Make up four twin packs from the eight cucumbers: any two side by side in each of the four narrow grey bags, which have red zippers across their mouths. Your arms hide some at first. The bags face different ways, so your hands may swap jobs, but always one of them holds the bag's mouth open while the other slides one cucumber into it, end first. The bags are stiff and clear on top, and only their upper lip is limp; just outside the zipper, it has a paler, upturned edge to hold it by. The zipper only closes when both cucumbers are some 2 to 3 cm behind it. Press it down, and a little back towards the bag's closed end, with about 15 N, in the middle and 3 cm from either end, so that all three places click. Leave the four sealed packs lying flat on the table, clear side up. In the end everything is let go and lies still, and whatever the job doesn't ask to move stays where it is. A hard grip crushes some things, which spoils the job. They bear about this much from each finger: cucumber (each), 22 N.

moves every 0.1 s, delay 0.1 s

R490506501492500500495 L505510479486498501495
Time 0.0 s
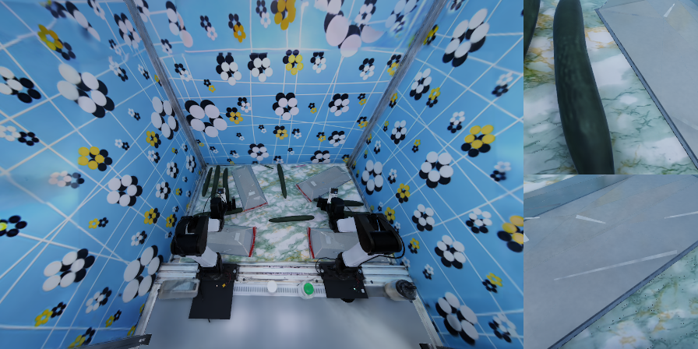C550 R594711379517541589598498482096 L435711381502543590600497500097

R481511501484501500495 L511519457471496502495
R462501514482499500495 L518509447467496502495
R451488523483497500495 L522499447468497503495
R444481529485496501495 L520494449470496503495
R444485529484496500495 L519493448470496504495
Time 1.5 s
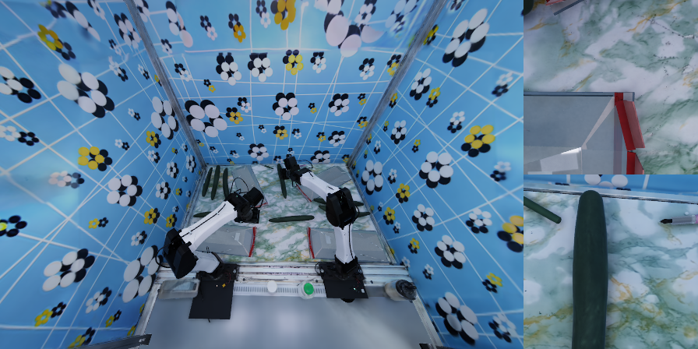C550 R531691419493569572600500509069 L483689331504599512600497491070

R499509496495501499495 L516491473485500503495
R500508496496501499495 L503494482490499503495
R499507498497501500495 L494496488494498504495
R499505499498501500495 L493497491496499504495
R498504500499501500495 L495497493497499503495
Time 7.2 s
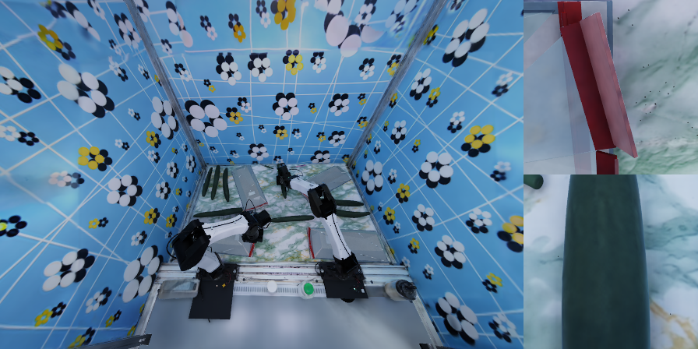C550 R528724429494572569600500508035 L482719318512599500599488491001

R503456491496500498500 L515482495496507465500
R501444496499500499500 L514482495496507465500
R498433502504500501500 L512482494496507466500
R497435507507500503500 L511482495497507466500
R497438510510501503500 L510481495497507467500
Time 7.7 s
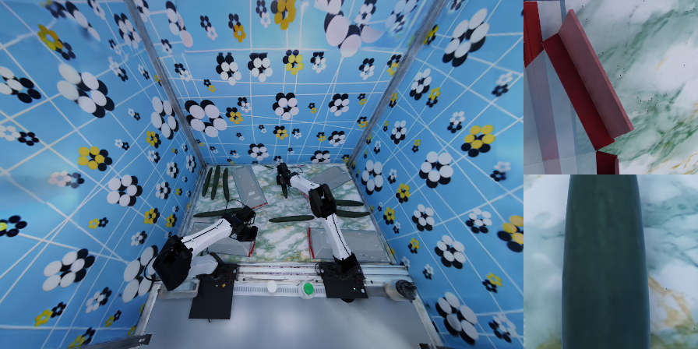C550 R528722426495578562599498510035 L482714318545589497589455492001

R498441511511501504500 L510481495498508467500
R498443512511501503500 L509480495499508467500
R498443513511501504500 L508480495500507467500
R498443513512501504500 L507478495501507466500
R498445513512501504500 L503483498500504471500
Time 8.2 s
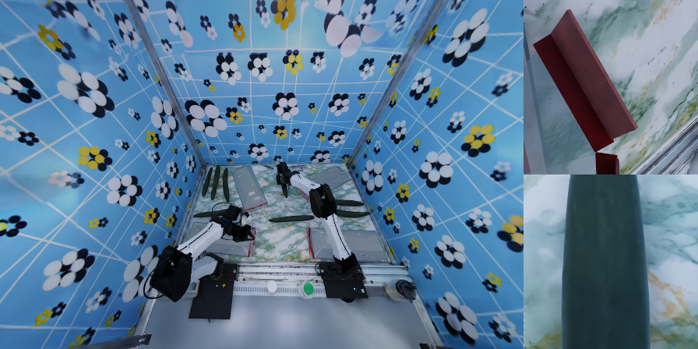C550 R528718426495578562599499510035 L481711318572570494569428495001

R498457511510501503500 L500488500498501476500
R499475509507502501500 L502492500498501482500
R501496505503502500500 L504492497500503487500
R502511500 L506491497501503490500
R502514498497501498500 L506491497501503492500
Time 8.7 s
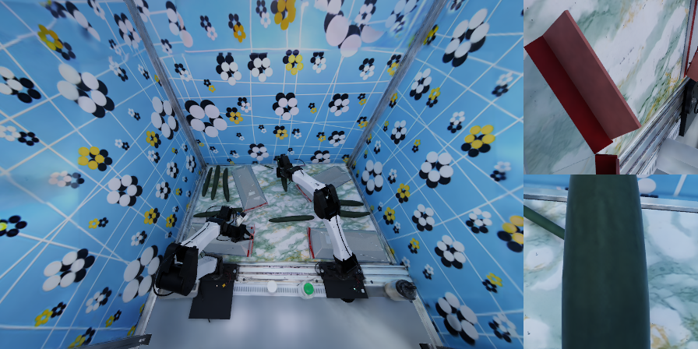C550 R527703429493570571600501509035 L479710318581558493558418497001

R501514498497500499500 L505492497501502493500
R501514498 L505493498501502493500
R501514498 L504494498501502494500
R500514497 L503495499501501496500
R500514498 L502497500
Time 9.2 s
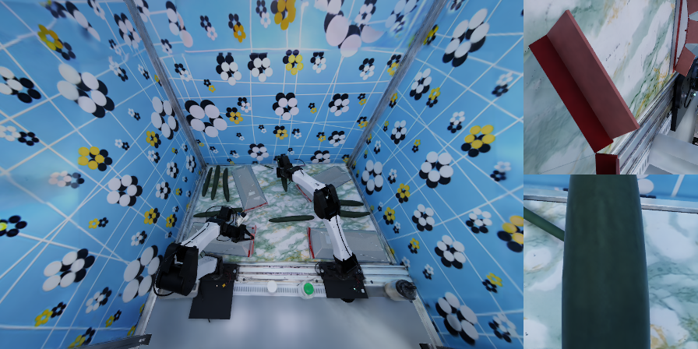C550 R527703429493570571600501509035 L480709318584554492553416496001

R500513498
R500511498
R500507498
R500503499
hold
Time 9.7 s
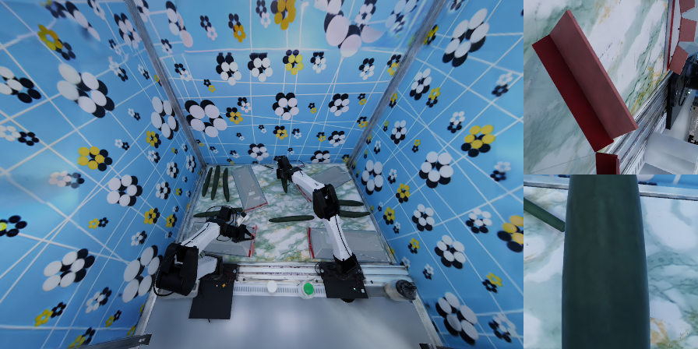C550 R527707428494572569600500509035 L481709317585552492552415496001

hold
hold
R494495485502490500500
R489491469505480500500
R491488439503470499500
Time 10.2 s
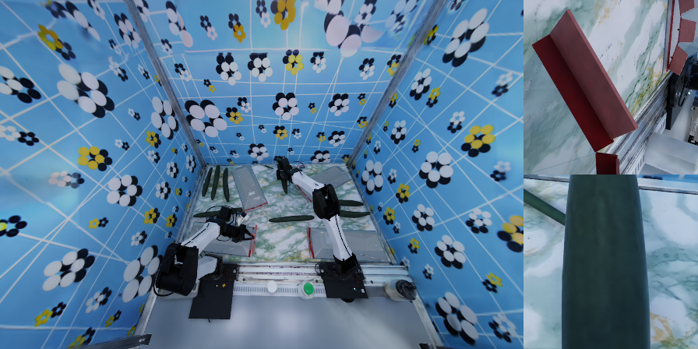C550 R528714423491575565599499515035 L481708318585552492552415496001

R488466425506464501500
R486449421509462503500
R486449421510462504500
R489462419507462503500
R493478413504463501500
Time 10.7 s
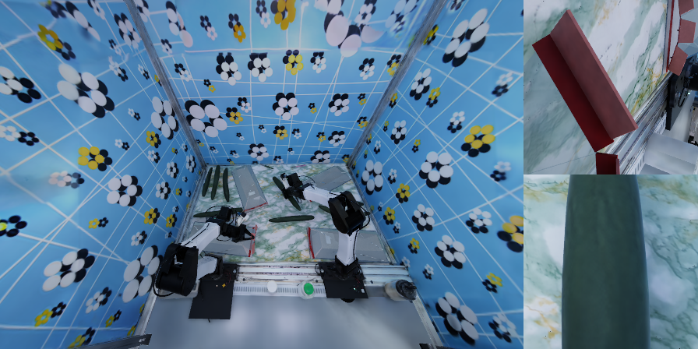C550 R529711387469579553584497554035 L481708318585552493552415496001

R496488409501463500500
R497491406500463500500
R498491405499464500500
R501493403497464500500
R502496403497465500500
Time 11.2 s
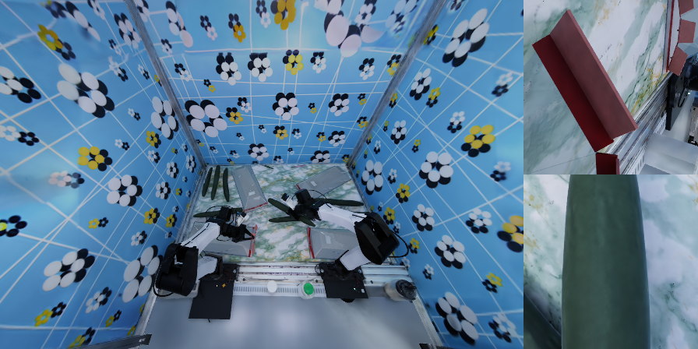C550 R531711351452581534555497584035 L481708318585552493552415496001

R504498404496466499500
R498500416498471501500
R492501429500475502500
R480507458500485504500
R471511483500494504500
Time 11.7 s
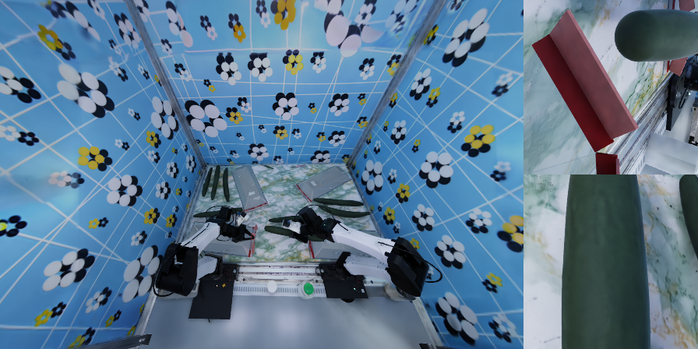C550 R528713320443581513520497598035 L481709318585553493553415496001

R463510500500499504500
R460507506500502504500
R454498509502502507500
R446488513503502510500
R440484516505502513500
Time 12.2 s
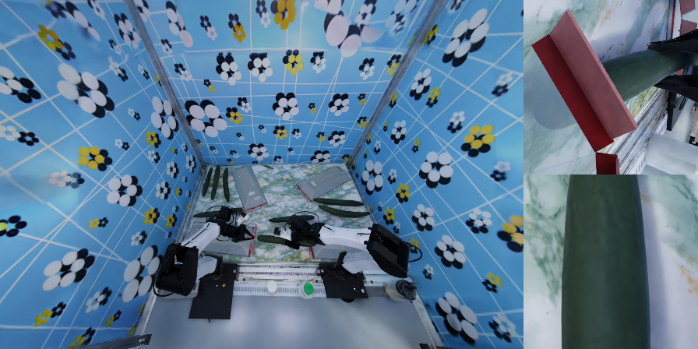C550 R514720320444582510517500599035 L481709318585553493553415496001

R439486515504502515500
R442490514504502516500
R443493513504502516500
R448496512503501515500
R452500510502501513500
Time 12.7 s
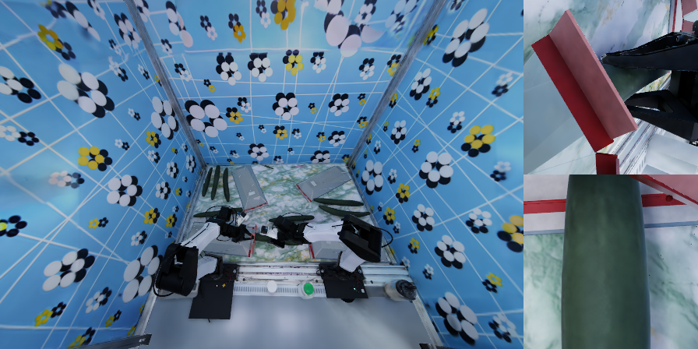C550 R496724323434574512517499598035 L480709318584554493554416496001

R470501505501501507500
R486503500499500502500 L501498499
R496503497499500499515 L502497499
R499503497498500499515 L502497499
R499502497498500499509 L502497499
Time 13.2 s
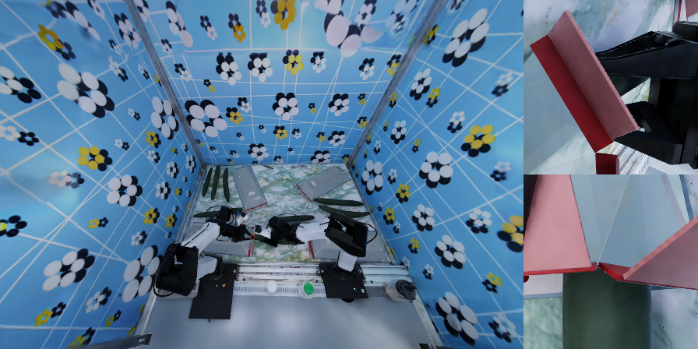C550 R491725324432572513517499598049 L480709318584554493554416496001

L501498500
hold
R498500499
R519496491497498494500
R539492484494496489500
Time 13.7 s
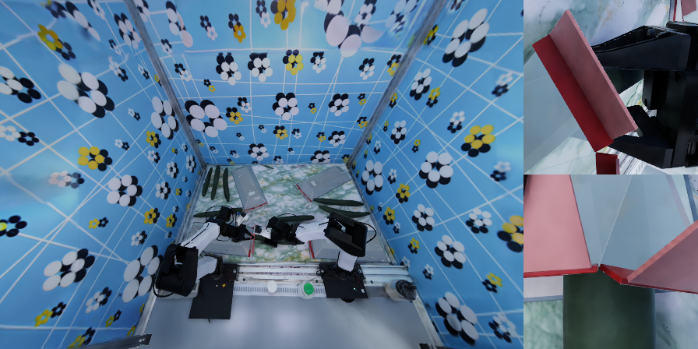C550 R492725323433573512517500598049 L480708318585553493553415496001

R561481480495494488512
R575472477496492491512
R587483475497490491506
R591497470497489490500
R591509467496488489500
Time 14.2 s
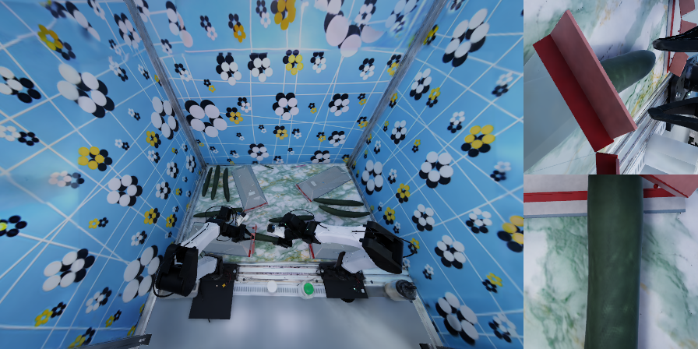C550 R515713319436576510514499599060 L480708318585553493553415496001

R589512466495488490500
R572508478498494494500
R556506487500498497500
R533507487499497498500
R518508486497496498500
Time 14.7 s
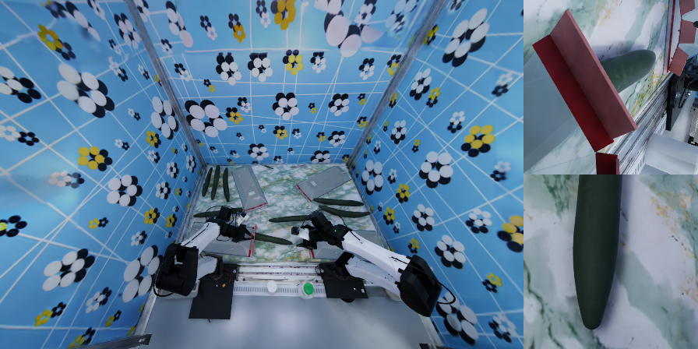C550 R541712318440579514516494599060 L480708318585553493552415496001

R508509484496495498500
R506508485496496499500
R505507487496496499500
R505506488496497499500
R503505490497497500500
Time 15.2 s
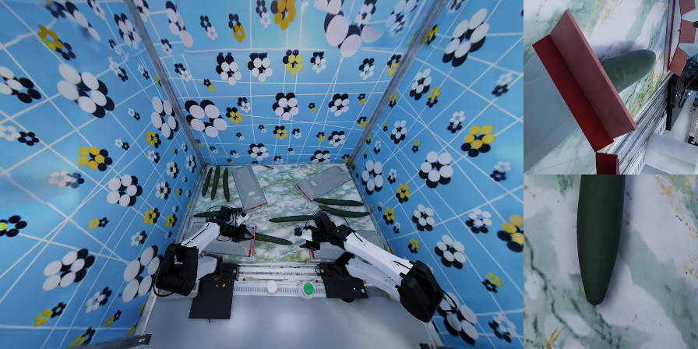C550 R542714316441580510512496599060 L480708318585553493552415496001

R502503494
R501501497
hold
hold
hold
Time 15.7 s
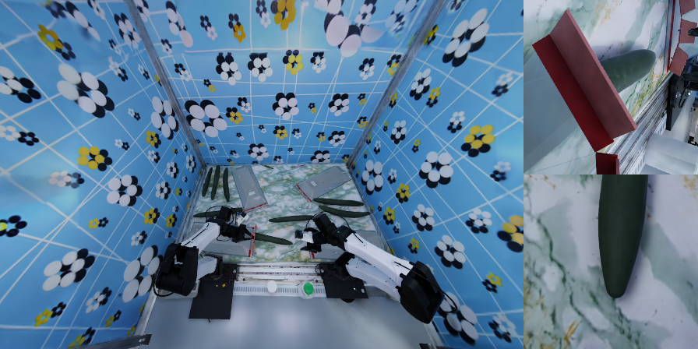C550 R543715314440580507510498599060 L480709318585553493552415496001

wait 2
R488499509503503504500
R475499517505505508500
R469503517505504509500
R467505516504503509500
R471508515504503507495
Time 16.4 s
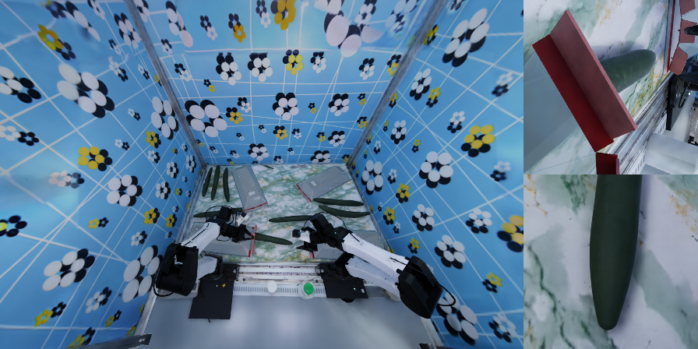C550 R536718316436576508510499599059 L480709318585553493552415496001

R473509514505503506495
R480514508503502503495
R487521502500502499500
R492516503500502499495
R494507505502503500495
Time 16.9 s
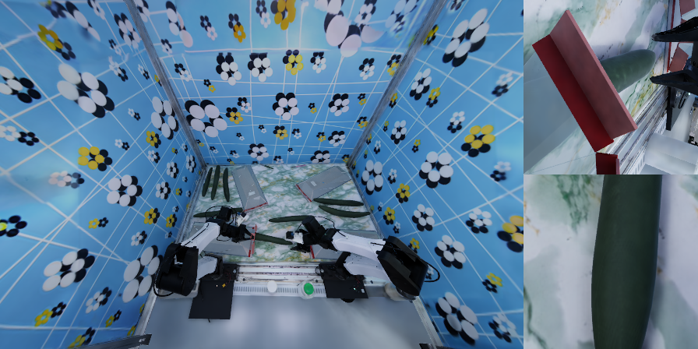C550 R531725315436577505509501600052 L480709318585553493552415496001

R495499508504503501495
R495498507503502501495
R497499505503502501495
R497499504502502500495
R498500503502502500495
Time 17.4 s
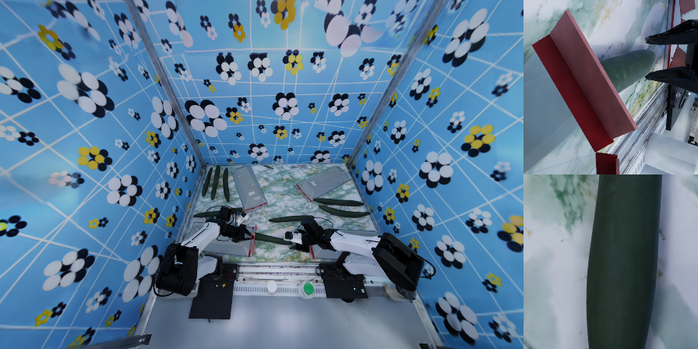C550 R530725316435576508510499599043 L480709318585553493552415496001

R499500502501501500495
R500500502500501500495
R501501501500500500495
R501501500500500500495
R501501500500500500495
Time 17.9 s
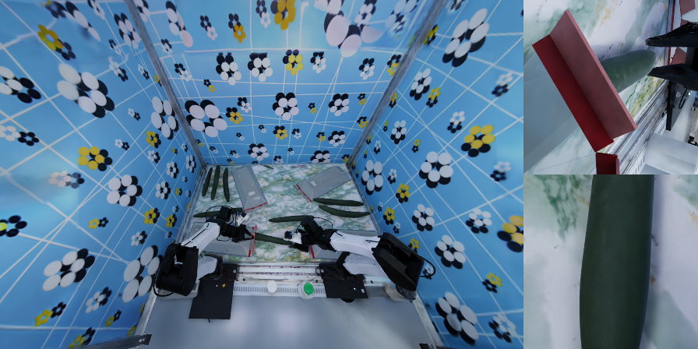C550 R530725316435575509511498599033 L480709318585553493552415496001

R501501499500500500495
R500500500500500500495
R500500500500500500495
R500500500500500500495
R500500500500500500495
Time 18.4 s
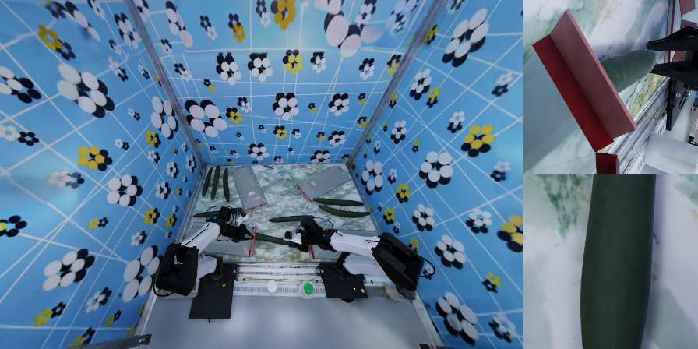C550 R530725316435575509511498599025 L480709318585553493553415496001

R500500500500500500495
R500500500500500500495
R500500499499500500495
R500500499499500500495
R500500499499500500495
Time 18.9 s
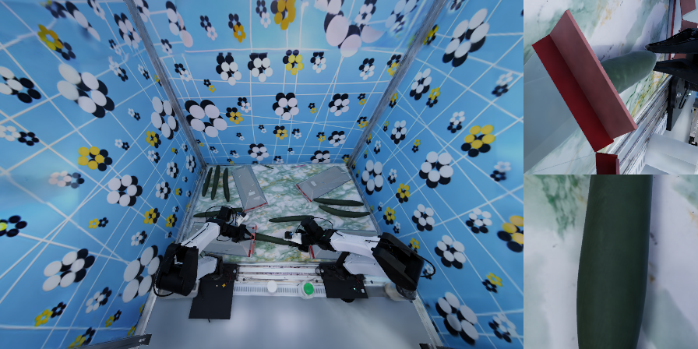C550 R530725317435575509511498599020 L480709318585553493553415496001

R500500499499500500495
R487491504501501504507 L501498500500501496500
R474482508502501509500 L501496499501502493500
R463477512504501514500 L502495499501502491500
R455473516507500520500 L502493498501502489500
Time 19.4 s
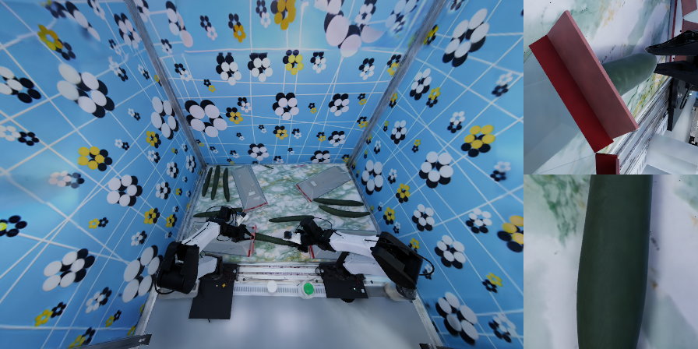C550 R526725316433574508513500599020 L480709318586551493551414496001

R453471518508500522500 L503493497500502488500
R452470518509500524500 L502493496500502488500
R453469516508499524500 L502494494499502488500
R453468515508499525500 L502494493499502487500
R453468514508499525500 L502494492498502487500
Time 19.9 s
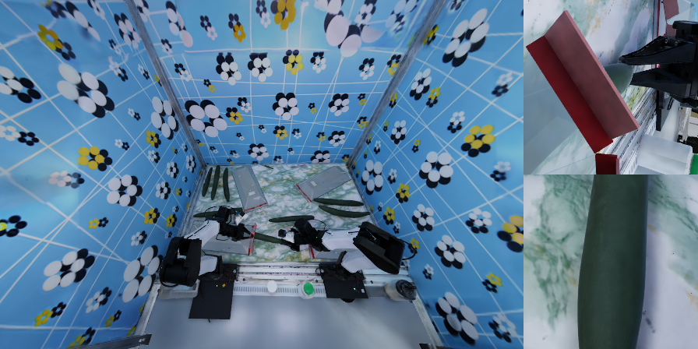C550 R516724319424564511514500599020 L480708320589545493544411495001

R451466513508499526500 L502494491498502487500
R448465513508498527500 L502496491497502488500
R445463514509498528500 L501497491496501489500
R444463515509499528500 L502497491496501491500
R445463514509499527500 L502496491497501493500
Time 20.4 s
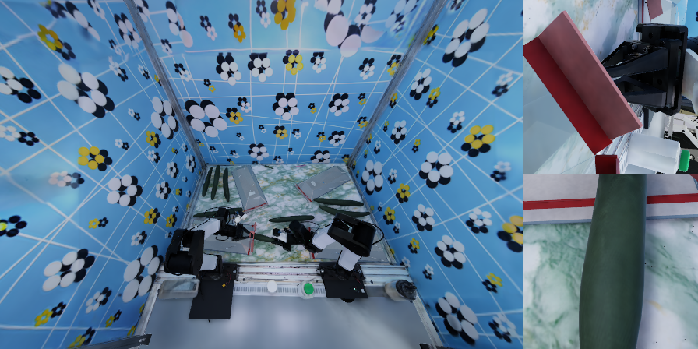C550 R503725321414549511513501599020 L479709320592538492537407495001

R447466513508500526500 L502495491497501494500
R449469513507500525500 L502495491497500494500
R451474513506501522500 L502495491496500494500
R453479512505501519500 L503496491496500494500
R453483511505502516500 L503496491496500495500
